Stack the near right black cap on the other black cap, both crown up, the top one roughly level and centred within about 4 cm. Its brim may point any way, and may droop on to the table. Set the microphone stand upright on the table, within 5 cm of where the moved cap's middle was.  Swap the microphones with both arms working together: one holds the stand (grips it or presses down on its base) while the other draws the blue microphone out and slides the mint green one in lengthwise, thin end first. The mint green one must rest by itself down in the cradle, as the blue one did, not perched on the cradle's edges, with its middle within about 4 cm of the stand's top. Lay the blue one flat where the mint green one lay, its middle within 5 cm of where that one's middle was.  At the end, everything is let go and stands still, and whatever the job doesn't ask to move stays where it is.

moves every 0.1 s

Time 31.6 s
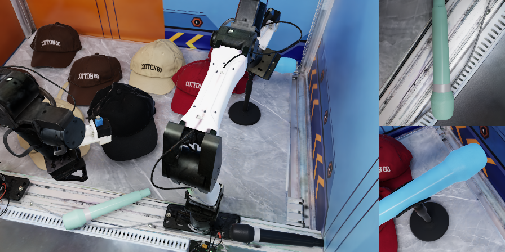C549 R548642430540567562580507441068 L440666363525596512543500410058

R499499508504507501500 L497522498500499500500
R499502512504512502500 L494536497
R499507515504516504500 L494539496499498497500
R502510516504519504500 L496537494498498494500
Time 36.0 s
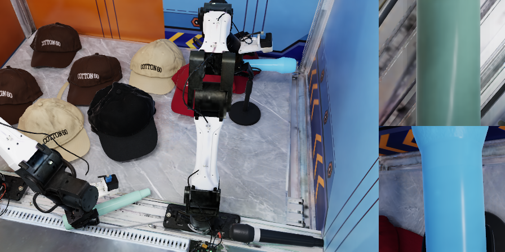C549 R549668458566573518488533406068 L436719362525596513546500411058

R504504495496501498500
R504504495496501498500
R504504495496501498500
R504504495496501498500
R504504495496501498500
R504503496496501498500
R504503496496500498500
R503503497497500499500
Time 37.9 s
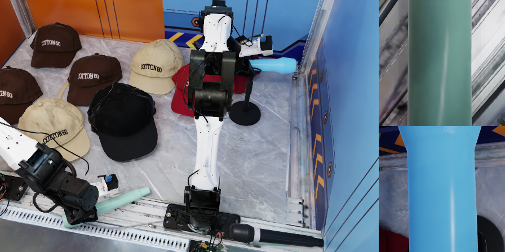C549 R550671457567573514489529405039 L436718362525596513546500411035

R501492497501501499480 L503498498500500500483
R501492497502501499480 L503498498500500499483
R501492497 L503499498
R501492497 L503499498
R501492497 L503499498
R501492497 L503499498
R501486497502499499490 L503492498
R501480497 L503486498
R500472496502495500490 L503477502500501499490
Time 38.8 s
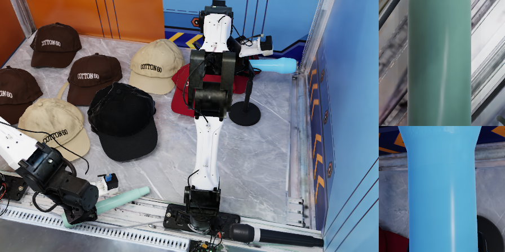C549 R550671456566573514489528404039 L436717362524596513547501412035

R499462495502492500490 L502469506500503499490
R495462491503487499490 L499475520500508499490
R491462487505483499490 L495486534501512501490
R492469489506485499490 L494496532502512502490
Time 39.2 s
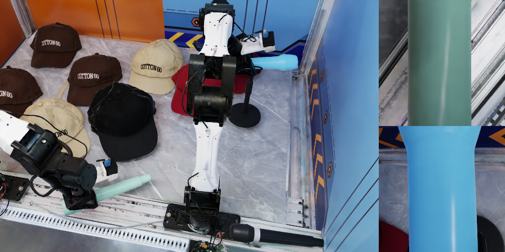C549 R548665451564575518499524403039 L437708369528595512545498411035

R490477490506483499490 L490505533502516503490
R488485494506481499490 L491507533501520502490
R488489497506482500490 L493505530501518501490
R486485496507480500490 L498504532501520499490
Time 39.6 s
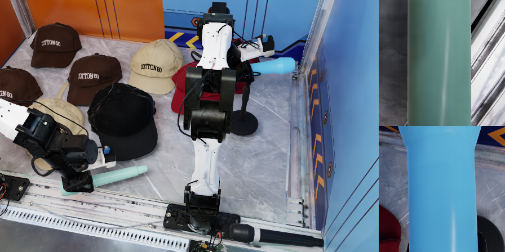C549 R545665444559576525514522403039 L432710381524596510535501406035

R485481496509477500490 L501505531500522498490
R488482501510482499490 L501505522500518498490
R487481499510480499490 L502510513500515498490
R487482500510478499490 L505514502500513497490
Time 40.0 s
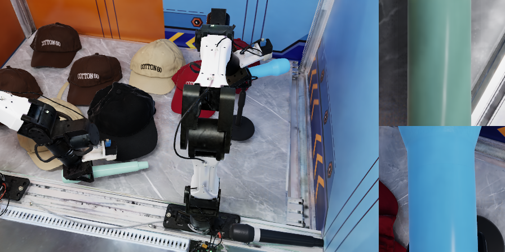C549 R542665438553577536530522407039 L431712389525597507524501403035

R483484495510474500490 L506521500500510497490
R481482492509472500490 L506525500500506498490
R480480494510471500490 L507520500500504498490
R479480496510470500490 L507513500500503498490
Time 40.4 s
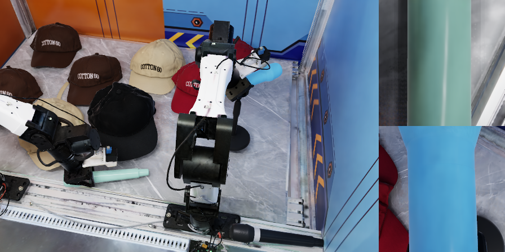C549 R538666429542578546550523416039 L431717388526596506519501402035

R478482497510470501490 L507505500500503497515
R476482497510469501490 L504505500500503499515
R475482497511469501490 L502505500500502500519
R474482496510468501490 L501506500500502500507
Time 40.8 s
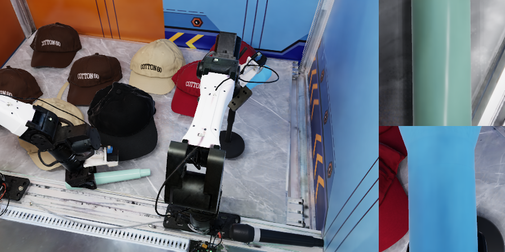C549 R533666422528578555567525430039 L432717388528596506519500402053

R473483494510468501490 L500494500502504499500
R472483493509467501490 L499483500504507498500
R472484495509469501490 L498468499506509496500
R474484497509471501490 L498457500509511494500
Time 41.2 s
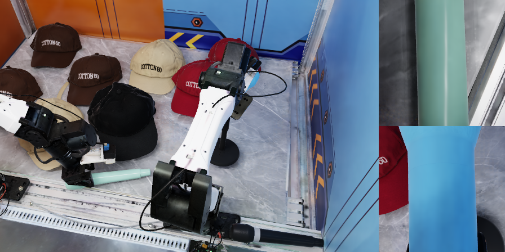C549 R529665415513579560581527447039 L431712388531595507516502401055

R475484499510473501490 L499453500511512494500
R479484504510478501490 L498468501509510497500
R478483502510477501490 L498470503511510498500
R477483500510475501490 L498469504513511498500
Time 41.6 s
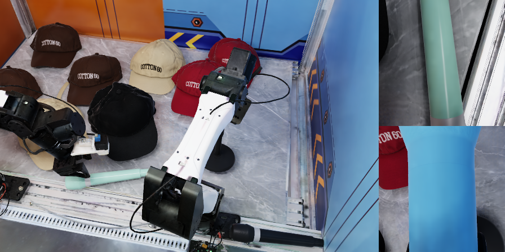C549 R525666411502579561588528461039 L431700388538592511508509401055

R479483500511477501490 L501468503512511497500
R475482496511474501490 L508464506514513494500
R472482493511470502490 L512467510516515493500
R469483490511467502490 L519473513519517492500
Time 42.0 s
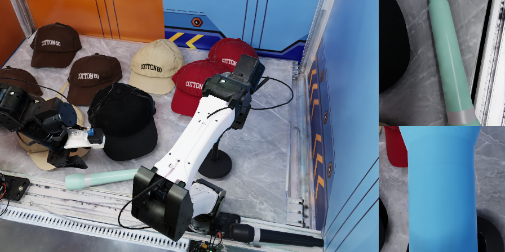C549 R522666407493579560592529473039 L432691389544589516499518402055

R467483488511466503490 L526476516520519490500
R467483491512466503490 L533478518521519488500
R469483493513468503490 L539477519521520486500
R474488499513473503490 L541478520521520485500
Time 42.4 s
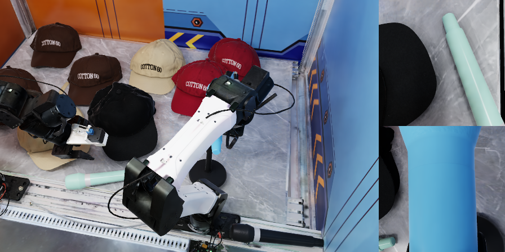C549 R517668399477580555596529498039 L440684394555580522483536408055

R478493504513478503490 L541479520521520485500
R483500508513482504490 L540482518521520486500
R486506510512486506490 L540484517521520487500
R489501511511490506490 L541485515521521487500
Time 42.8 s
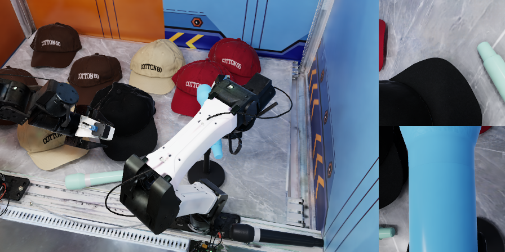C549 R514670399470577557595528512039 L449679401568569526475555420055

R490500509508492506490 L541484514521521486500
R491497506505494506514 L541483513520522486500
R491494505503495506512 L542481513520522485500
R492494505503496506525 L542480512520522485500
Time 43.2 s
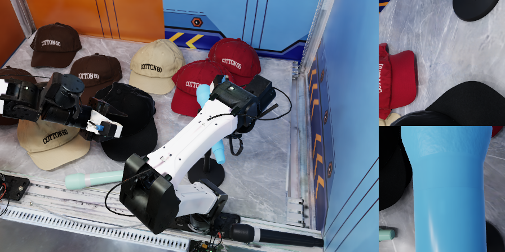C549 R514670400468576557595528516053 L458676406578558524468570436055

R492494505503497506515 L541479511521523484500
R493494505505497498509 L541478510521523484500
R494494505507496490500 L540476511521523484500
R495495505508497484500 L540474510521523483500
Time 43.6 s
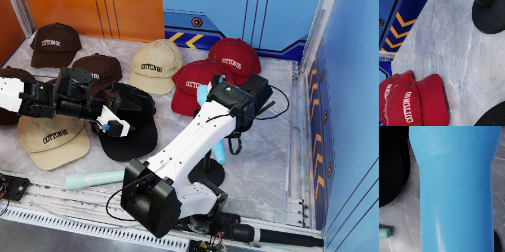C549 R513671400472577557596521519065 L467675412586547518465582454055

R498497506508498481500 L541470510521523482500
R501497507506500488500 L542465509522523480500
R503497509504501495500 L541465509522523480500
R502496509503501501500 L530471504517518484500
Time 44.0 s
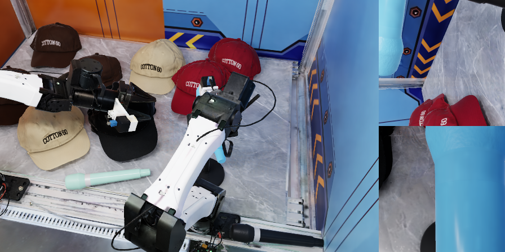C549 R513671399484578560598504520065 L478670416594534508469591474055

R498496508503500502500 L526474504516517486500
R497496508503499503500 L523477503515516487500
R496495507504498503500 L524479505515515487500
R495495507504497504500 L518486503512512490500
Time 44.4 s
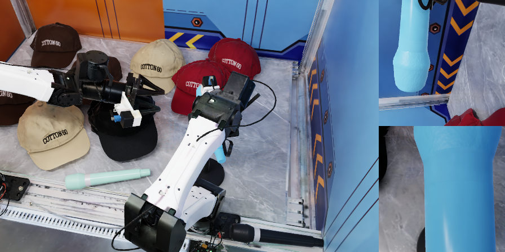C549 R514671399486578560598503518065 L484665419597526500474596488055

R494495507504497504500 L515487501510511491500
R494495507504497504500 L514487501510510491500
R493495507504497504500 L515487504509509491500
R493495507504496504500 L514490505509508492500
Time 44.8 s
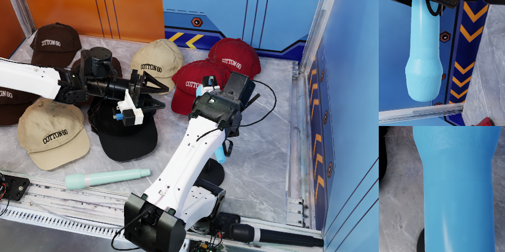C549 R514671399486578560598503518065 L486663419597522495478597495055

R493495507504496504500 L513492504508508493500
R493495507504497504500 L513492504508508493500
R493495507504497504500 L512492503508507493500
R493495507504496504500 L509494502506506494500
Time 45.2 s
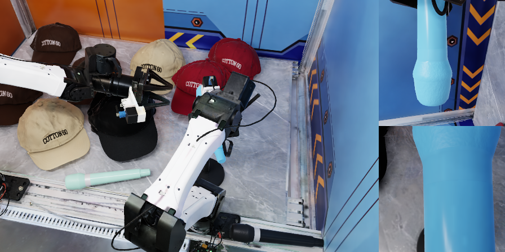C549 R514671399486578560598504518065 L489662420598519490481598501055

R494495507504497504500 L506495501505504495500
R494495507504497504500 L505496501504503496500
R493495507504496504500 L505496502504503496500
R493495507504496504500 L505496502503503496500
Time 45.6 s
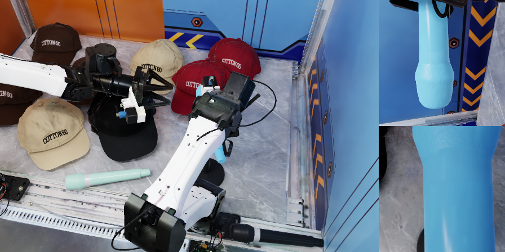C549 R514671399486578560598504518065 L489661420598518489482598502055

R493495507504496504500 L505497502503502496500
R493495507504496504500 L505498503503502496500
R493495507504496504500 L505498503503502496500
R493495507504496504500 L505498503503502497500
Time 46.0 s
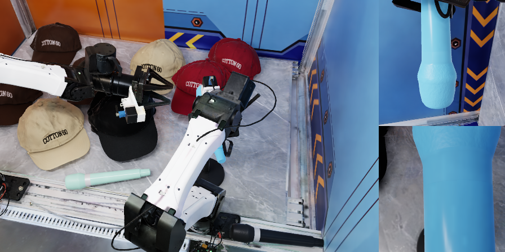C549 R514671399486578560598504518065 L489661420598518489483598503055

R493495507504496504500 L505499502503502497500
R493495507504496504500 L505499503503502497500
R494495507503497503500 L505500502502502497500
R495497505502497503500 L505499503502502497500
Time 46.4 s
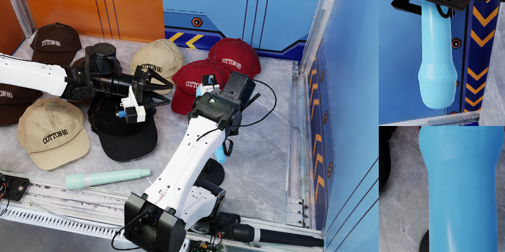C549 R514670400484577562598505519065 L489661420598517489483598503055

R497498504502498502500 L505499503502502497500
R497498502 L505500503502502497500
R497498502 L505500502502502497500
R497499501 L505499503502502497500
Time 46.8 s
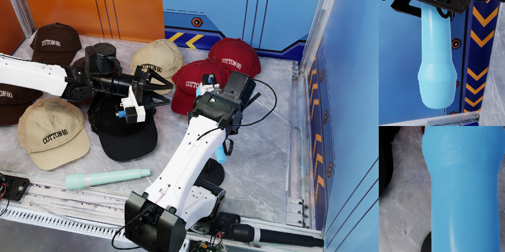C549 R513670401483576562598506520065 L489661420598517488483598503055

R498499501 L505499503502502497500
R498499501 L505499502502502497500
R498499501 L505499503502502497500
R498499501 L505499503502502497500
R498499501 L505499502502502497500
R498499501 L505499503502501497500
R498498501 L505499503502501497500
R498499501 L505500503502501497500
R502498498500500501500 L505499503502501497500
R506498495 L505499503502502497500
R509498493500501501500 L505499503502501497500
R508497491500500501500 L505500503502501497500
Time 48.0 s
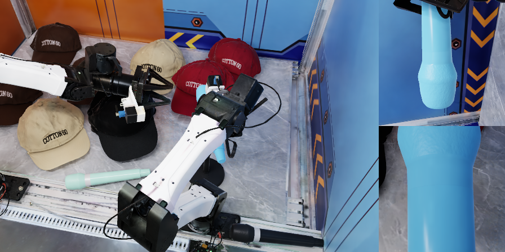C549 R517670400485576563599506516065 L489661420598517488483598503055

R502496493 L505500503502501497500
R497494495501497500500 L505500503502501497500
R494494498501496500460 L505499503502501497500
R494494499501497500460 L505499502502502497500
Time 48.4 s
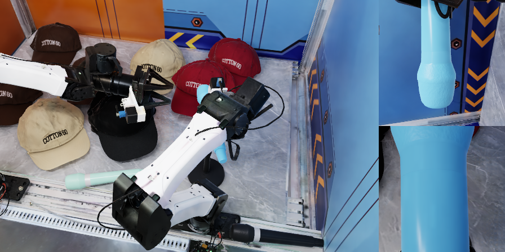C549 R518671399485576563598506516044 L490661420598517488483599503055

R496494499501498500471 L504499502502501497500
R497494499500499500480 L504497502502501497500
R497494499500499500479 L503497502502501497500
R497494499500499500479 L503498502502501498500
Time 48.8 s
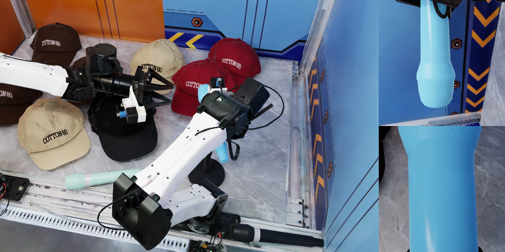C549 R518671399485576563598506517040 L490661420598517488484599504055

R497494499 L503498502502501498500
R497494499 L503499502502501498500
R498494499 L503499502502501498500
R499494500 L503499502502501498500
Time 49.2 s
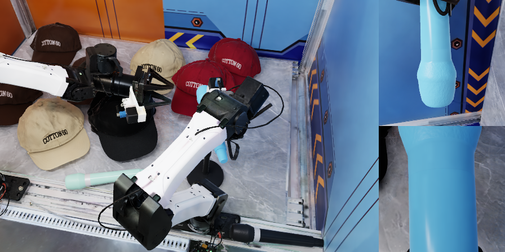C549 R517670398484577561598507517040 L490661420598517488484599504055

R500498500500500500490 L503499502502501498500
R500502498499500500490 L503499502502501498500
R500504496497501501490 L503498502
R500507495496501501490 L502498501
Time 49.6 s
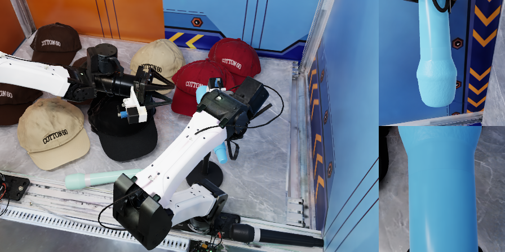C549 R517670398483577561598507517040 L491661421598516488485599505055

R500508494495501501490 L501498500
R500510492494502502490
R499512490492502502490
R499514489491502502490
R499515489491502502490
R500515489491502502490
R500515489491502502490
R500514489491502502490
R500514489491502502490
R500514489491502502490
R499514489491502502490
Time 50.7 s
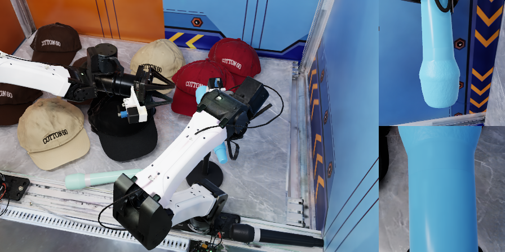C549 R516670397483578561598507518040 L491661421598515488485599505055

R499514489491502502490
R500515489491503502490
R500514489491503502490
R500514489491503502490
R500514490491503502490
R499514490491503502490
R499514490492503503490
R500514490492503503490
R500514489492503503490
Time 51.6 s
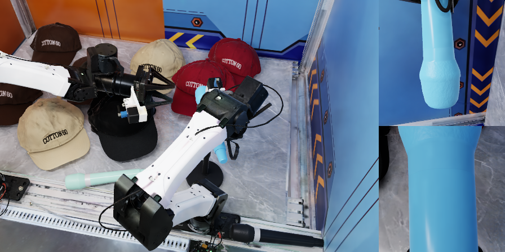C549 R516670397483578561598507519040 L491661421598515488485599505055

R500514489491503503490
R500514489491503503490
R500514489491503503490
R500514489491503503490
R500514489491503503490
R500514489491503503490
R500514489491503503490
R499514490492503503490
R498514490492502503490
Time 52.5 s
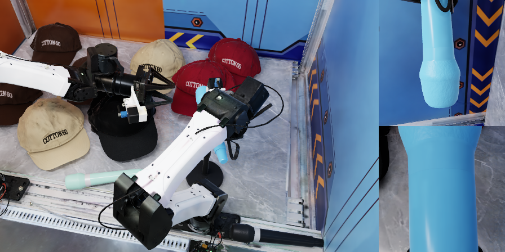C549 R516670397483578561598507518040 L491661421598515488485599505055

R498514490492502503490
R498514490492502503490 L509501494499501500500
R498514490492502503490 L518501489498501500500
R498514490492502503490 L530503482496501499500
R498514490492502503490 L536505476495501499500
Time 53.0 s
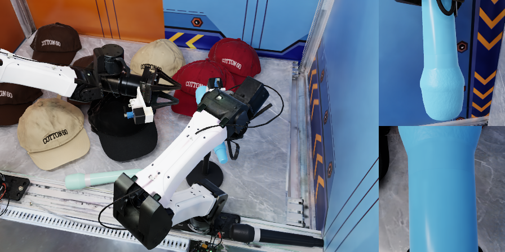C549 R516670397483578561598507518040 L495661420598514487486599506055

R498514490492502503490 L536505476494500500500
R498514490492502503490 L533504483495498500500
R498514490492502503490 L528501490496497500500
R498514490492502503490 L525502494496497500500
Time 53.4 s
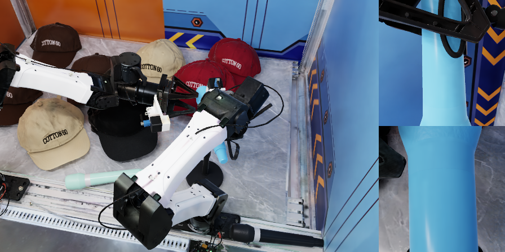C549 R516670397483578561598507518040 L507662413598512484488599503055

R498514490492502503490 L517503495496497501500
R498514490492502503490 L515506495496498502500
R498514490492502503490 L513506495497498502500
R498514490492502503490 L513505495497498502500
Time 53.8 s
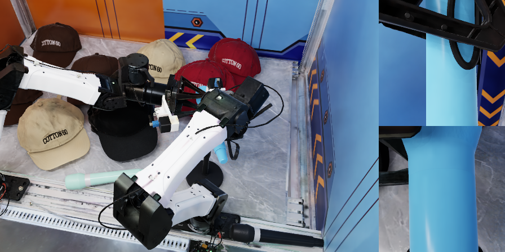C549 R516670397483578561598507518040 L512662413598511484489599503055

R498514490492502503490 L512507494497498503500
R498514490492502503490 L511508494497499503500
R498513490492502503490 L511507494497499503500
R498514490492502503490 L510508495497499503500
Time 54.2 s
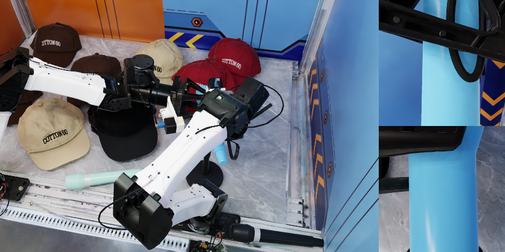C549 R516670397483578561598507518040 L515662413598511484489599503055

R498514490492502503490 L508507495497498503500
R498514490492502503490 L506506494497498503500
R498514490492502503490 L504505495497499503500
R498514490492502503490 L503505495497499503500
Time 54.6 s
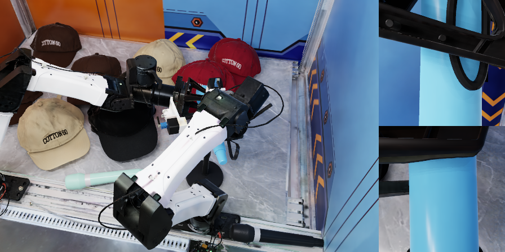C549 R516670397483578561598507518040 L516663412598512485489599502055

R498514490492502503490 L502506495497499502500
R498514490492502503490 L502505495497499502500
R498514490492502503490 L502506495497499502500
R498514490492502503490 L502505495497499502500
R498514490492502503490 L502506495498499502500
R498513490492502503490 L502505495498499502500
R498514490492502503490 L502505495498499502500
R498514490492502503490 L502505495498499502500
R498514490492502503490 L502505495498499502500
R498514490492502503490 L502506495498499502500
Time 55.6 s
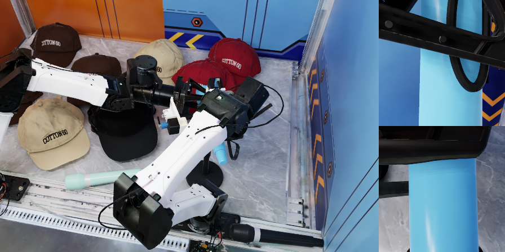C549 R516670397483578560598507518040 L517663412598512485488599502055

R498514490492502503490 L501505496498499502500
R498514490492502503490 L501505497
R498514490492502503490 L500505499
R498514490492502503490 L500504500
R498514490492502503490 L500505499
R498514490492502503490 L500504499
R498514490492502503490 L500505500
R498514490492502503490 L500505499
R498513490492502503490 L500504499
R498513490492502503490 L500504499
R498514490492502503490 L500504499
R498514490492502503490 L500504499
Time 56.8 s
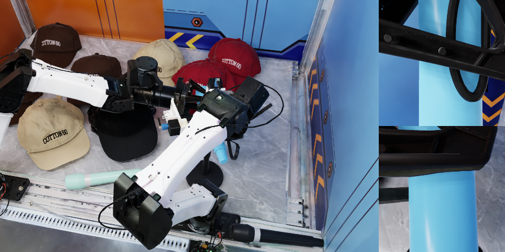C549 R516670397483578560598507518040 L517663411598512485488599502055

R498513490492502503490 L500505499498500502462
R498513490492502503490 L500504499498500501462
R498514490492502503490 L500503499499500501478
R498514490492502503490 L500502499500500500478
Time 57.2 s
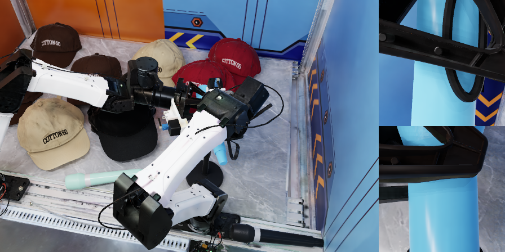C549 R516670397483578560598507518040 L517664412598513486487599500041

R498513490492502503490 L500502499500500500478
R498513491492502503490
R498513491492502503490 L500502499
R498514490492502503490
R499514490492502503490
R498513491492502503490 L499501509500497500490
R498513491492502503490 L498501519500495500490
R498513491492502503490 L496500526500495500490
R499513491492503503490 L495500530500496500490
R499514491492503503490 L493500539501497500490
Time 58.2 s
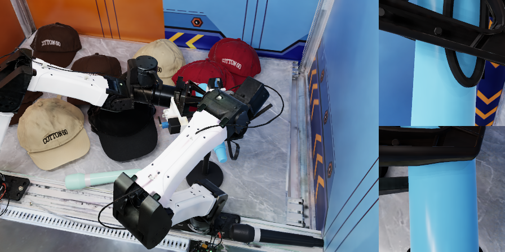C549 R516670397483578560598507518040 L517664413598513486487599499041

R498514491492502503490 L491499544501499500490
R498514491492502503490 L491499539501502500490
R498514491492502503490 L492498531501504501490
R498514491492502503490 L492497532501504501490
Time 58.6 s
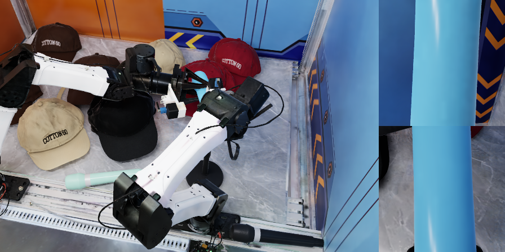C549 R516670397483578560598507518040 L514664427598513488487599498040

R498513491492502503490 L491495536501504501490
R498514491492502503490 L490494538502503500490
R499514491492502503490 L488493541502503500490
R499514491492502502490 L488492541502503499490
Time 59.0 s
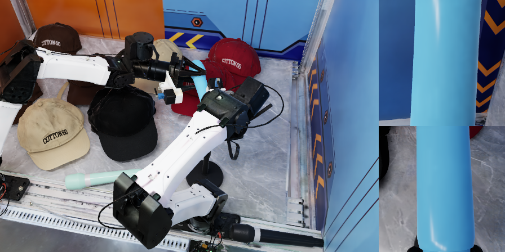C549 R516670397483578560598507518040 L512663440598514489486599497040

R498514491492502503490 L489492536502504499490
R498513491492502503490 L484492534500503500490
R499513491492503503490 L479491531499501501490
R498514491492502503490 L469491515494497503490
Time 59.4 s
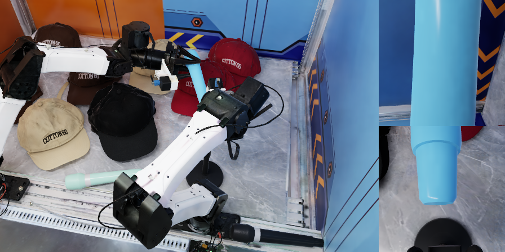C549 R516670397483578560598507518040 L508664452598515490485599495040

R498514491492502502490 L460490500491493504490
R498514491492502503490 L454487484488490505490
R499514491492503503490 L453472479489488502490
R499514490492503503490 L462462484492488499490
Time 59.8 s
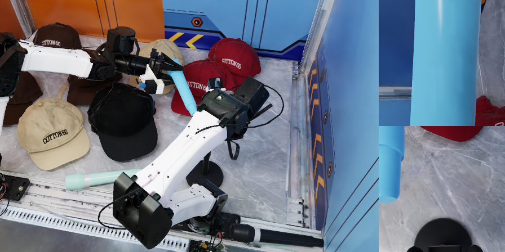C549 R516670397483578560598507518040 L494668449597524497476595480040

R499514491492502503490 L463466484492487499490
R498514491492502503490 L463476481490486501490
R498514491492502502490 L465485482490488503490
R498514491492502502490 L464484482489487503490
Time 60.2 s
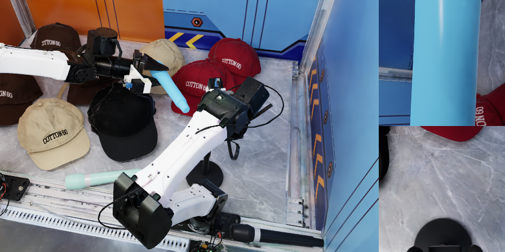C549 R516670397483578560598507518040 L484664443596528507475592468040

R499514491492503503490 L461483483489486503490
R499513490492503503490 L463486483489487503490
R499514490492503503490 L462486481489487503490
R498514491492502503490 L460488481488486503490
